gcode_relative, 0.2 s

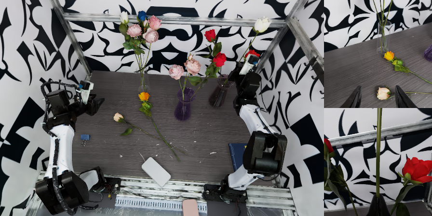R 538 -338 331, 100 -2 1, -2 -99 -15, 0. L 337 325 262, 82 -39 -42, -43 -90 1, 46. Camera -121 -2 928, 54 3 -84, 6 -100 1

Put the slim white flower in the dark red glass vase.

T1 G91 G1 X3.8 Y-3.3 Z-13.6 A1.5 B1.3 C-0.2 S0.0
T2 G91 G1 X0.0 Y0.0 Z0.0 A0.0 B0.0 C0.0 S46.2
